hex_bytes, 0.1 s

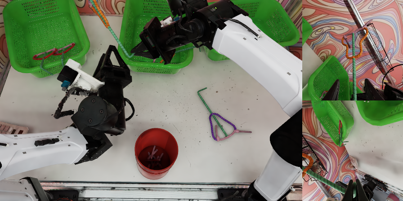R -26 452 379, -76 64 13, 55 74 -39, 5. L -92 426 343, -11 -16 98, 52 -85 -8, 38. Camera 690, 3 89 45, 100 -3 0

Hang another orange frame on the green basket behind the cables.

7FA8038028027F7805F758008008007F48017F694A
